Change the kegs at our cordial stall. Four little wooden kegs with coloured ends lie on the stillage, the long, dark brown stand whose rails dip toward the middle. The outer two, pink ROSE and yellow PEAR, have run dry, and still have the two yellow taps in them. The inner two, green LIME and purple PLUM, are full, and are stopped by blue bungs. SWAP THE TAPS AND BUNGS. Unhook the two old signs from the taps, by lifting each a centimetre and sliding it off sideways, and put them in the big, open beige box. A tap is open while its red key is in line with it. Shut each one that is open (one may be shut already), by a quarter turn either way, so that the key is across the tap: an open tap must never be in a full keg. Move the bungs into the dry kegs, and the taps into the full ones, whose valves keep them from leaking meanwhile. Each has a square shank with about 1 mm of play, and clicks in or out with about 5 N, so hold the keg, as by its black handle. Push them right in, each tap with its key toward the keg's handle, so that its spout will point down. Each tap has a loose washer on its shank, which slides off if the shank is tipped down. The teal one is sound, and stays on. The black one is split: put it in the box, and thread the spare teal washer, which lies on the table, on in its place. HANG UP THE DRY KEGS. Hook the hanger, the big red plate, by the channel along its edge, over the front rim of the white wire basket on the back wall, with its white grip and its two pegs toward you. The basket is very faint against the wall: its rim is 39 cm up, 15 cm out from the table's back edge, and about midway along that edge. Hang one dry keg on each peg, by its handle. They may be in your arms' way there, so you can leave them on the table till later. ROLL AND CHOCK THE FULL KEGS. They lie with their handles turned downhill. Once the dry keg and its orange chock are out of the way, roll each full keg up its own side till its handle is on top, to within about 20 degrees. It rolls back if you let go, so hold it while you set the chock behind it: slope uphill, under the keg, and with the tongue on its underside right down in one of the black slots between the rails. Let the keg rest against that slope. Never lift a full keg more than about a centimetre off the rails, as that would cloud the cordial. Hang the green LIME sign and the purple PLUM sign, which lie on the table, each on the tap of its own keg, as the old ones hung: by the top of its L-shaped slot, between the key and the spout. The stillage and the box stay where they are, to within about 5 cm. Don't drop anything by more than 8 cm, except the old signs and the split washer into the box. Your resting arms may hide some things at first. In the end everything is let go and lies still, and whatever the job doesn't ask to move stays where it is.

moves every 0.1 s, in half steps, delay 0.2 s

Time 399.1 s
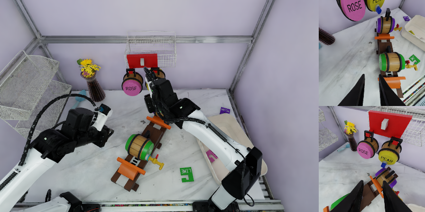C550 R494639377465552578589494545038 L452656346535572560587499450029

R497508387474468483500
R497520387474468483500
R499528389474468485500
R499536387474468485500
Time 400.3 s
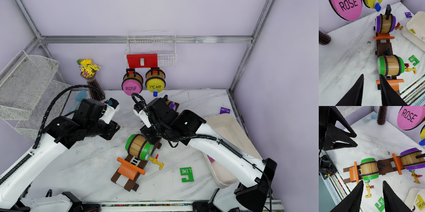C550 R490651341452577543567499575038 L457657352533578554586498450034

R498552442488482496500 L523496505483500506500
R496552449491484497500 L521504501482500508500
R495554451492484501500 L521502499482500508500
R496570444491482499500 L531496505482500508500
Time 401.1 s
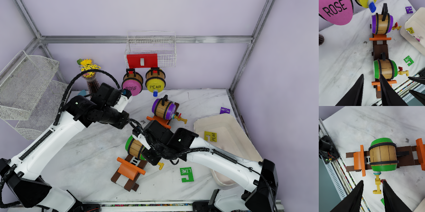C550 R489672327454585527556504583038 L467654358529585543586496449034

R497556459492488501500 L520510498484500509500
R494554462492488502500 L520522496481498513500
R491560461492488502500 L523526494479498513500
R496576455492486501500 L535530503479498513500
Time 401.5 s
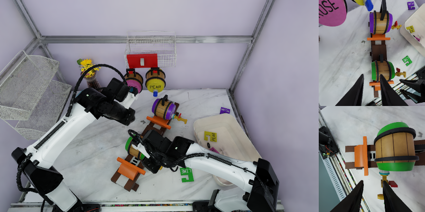C550 R489682322454586521552506585038 L472655360527589537586495450034

R496558461494488500500 L522532497481498513500
R496532474496492501500 L521546493480498515500
R493508485497494503500 L527558493478498518500
R498506488496496501500 L535564497478498518500
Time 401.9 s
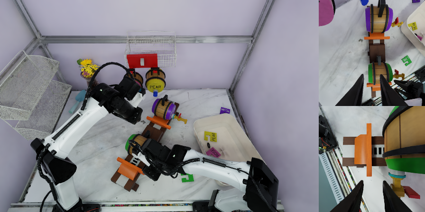C550 R489692317454587517548508587038 L478659362523593530586495450034

R503510484495496497500 L532582496478498518500
R506512485495496497500 L523584493481498519500
R506512485495496497500 L518576492484496516500
R506512485495496497500 L513558494489498512500
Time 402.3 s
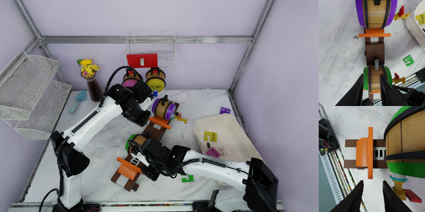C550 R487692317452586517547509588038 L485671363516597520587496450034

R506508487 L509556495491498511500
R504504492 L505550496493498511500
R505502496 L507550496493498511500
R504502499 L504542494493498511500
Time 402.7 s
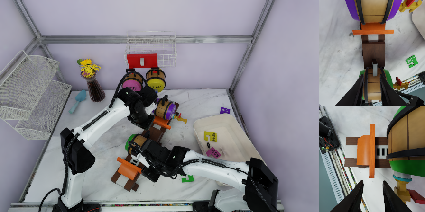C550 R488693316452587515546510588038 L487677363513598516587496450034

R504500499 L502540493493498511500
L500536494494498508500
L499534492494498508500
L499536492495498510500
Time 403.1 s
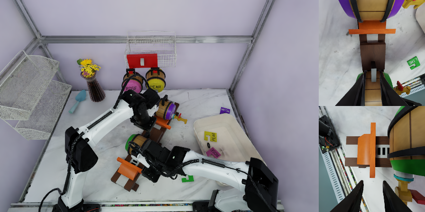C550 R488693315452587514546511588038 L489681364512598515587497451034

L501536491495500510500
L499538492493500511500
L498536492493500511500
L496528493495498510500
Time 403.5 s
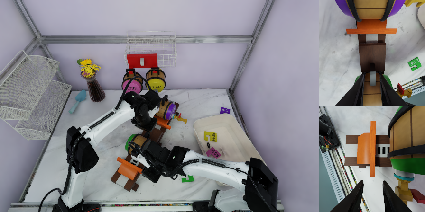C550 R488693315453587514546511588038 L489684364511598514587497451034

L495522491496498508500
L495518491496498508500
L492516490496500508500
L492512490496500508500
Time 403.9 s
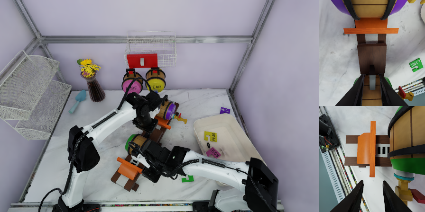C550 R488693315453587514546511588038 L490686364511599513587497451034

L492512490496500508500
L493512492496500508500
L493512492496500508500
L494510494496500506500
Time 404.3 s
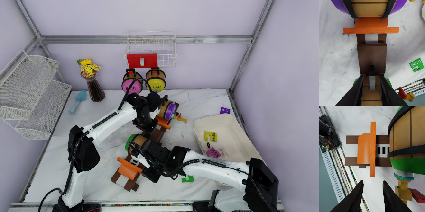C550 R488693315453587514546511588038 L490687364510599514587498451034

L494506496
L497502497
hold
hold
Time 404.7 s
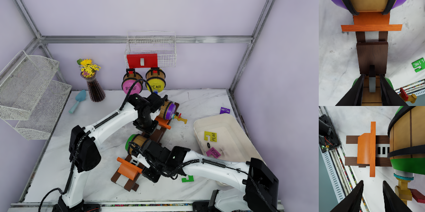C550 R488693315453587514546511588038 L489688363508599512587499451034

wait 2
R490514503 L501514502496498501500
R484524503 L501528502493498504500
R478534505 L501538502492498507500
R484534503 L501526502493498504500
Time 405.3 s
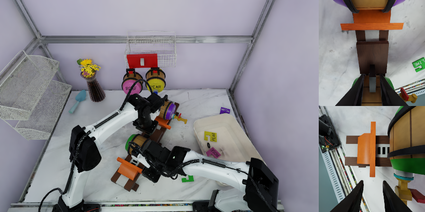C550 R488693315452587515546511588038 L489690363506599510587500451034

R484534503 L503514503
R484528503 L503506503497498499500
R484528503 L504506505497498499500
R486530502500500500500 L504512505496498501500
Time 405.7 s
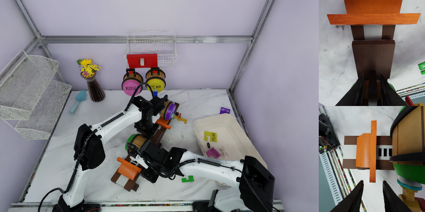C550 R486696316452587514546511588038 L489695362502600507588501452034

R487530504 L503514503
R487530504 L503514501494498502500
R488528502 L501508502
R492522501 L501504502
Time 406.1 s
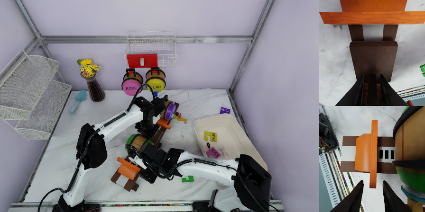C550 R484699316452586514545511589038 L489698363501600505588502452034

R494518500
R496516501 L501494502
R498516501 L501494502
R498518501 L501494502
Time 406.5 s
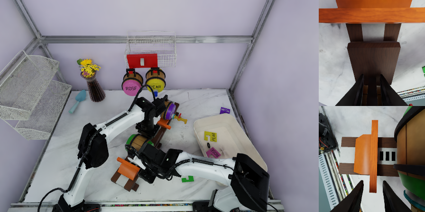C550 R483700316451586514545511589038 L489699363500600504588502452034

R499518498 L503496501
R499516498
R499508498
hold
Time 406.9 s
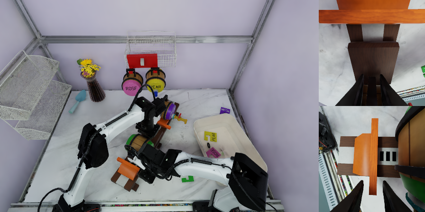C550 R483701316452586514545511589038 L490699363500600504588502452034

hold
hold
R500500500500500500462 L500500500500500500482
R502500499500500500462 L500500500500500500482
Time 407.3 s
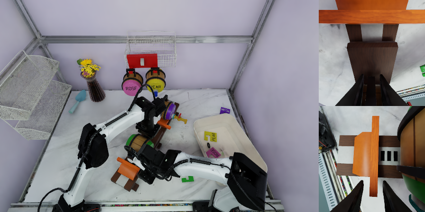C550 R483702316452586514545511589038 L490699362501600503588501452034

R502500499500500500485 L500500500500500500490
R502500499500500500487
R502500499500500500487
R502500499500500500487
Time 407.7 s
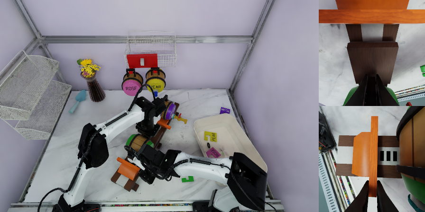C550 R483702316452586514545511589014 L490699362500600503588501452016

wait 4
L500500500500500500495
L500500500500500500495
L500500500500500500495
L500500500500500500495
L500500500500500500495
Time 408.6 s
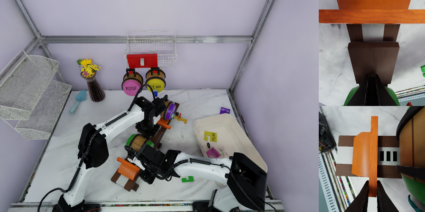C550 R483702316452586514545511589014 L489699363500600503588502453014

L500500500500500500509
hold
hold
hold
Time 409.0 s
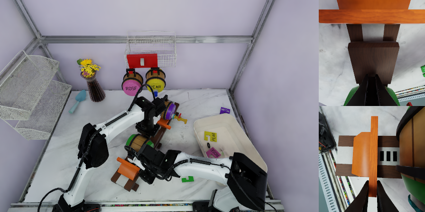C550 R483702316452586514545511589014 L489699363500600503588502453014

R503486501
R503474503
R501460504
R501448504
R508426493
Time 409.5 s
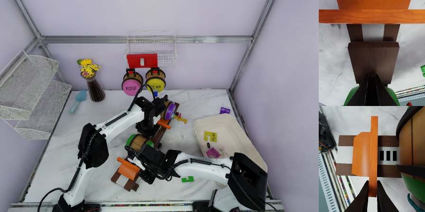C550 R483701316452586514545510588014 L489699363500600503588502453014

R512410486
R511396482
R519394481502500506490
R532404483
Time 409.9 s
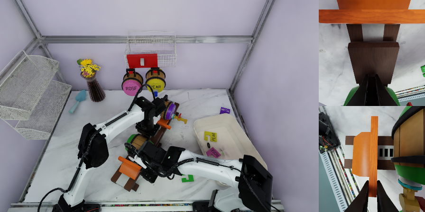C550 R486693315454588513546510588014 L489699363500600503588502453014

R544410486
R531434492
R534434495
R541432495
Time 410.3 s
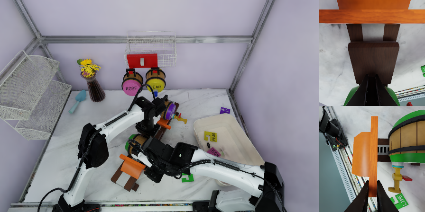C550 R492678311453587513545511589014 L489699363500600503588502453014

R551420496
R535428499504500507490
R537432498502498508490
R545436496
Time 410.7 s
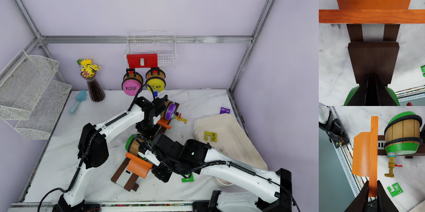C550 R499672310454588514547510588014 L489699363500600503588502453014

R556428498
R539436496502494506490
R543440496502492506490
R552446498501492504490
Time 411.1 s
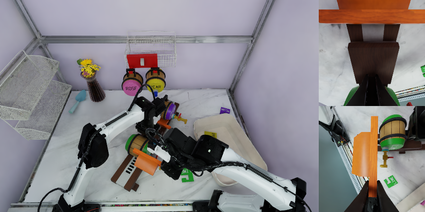C550 R508663310454588515548510587014 L489699363500600503588502453014

R564442502501494504490
R566436510507492508490
R562438516510488511490
R555452534514486512490
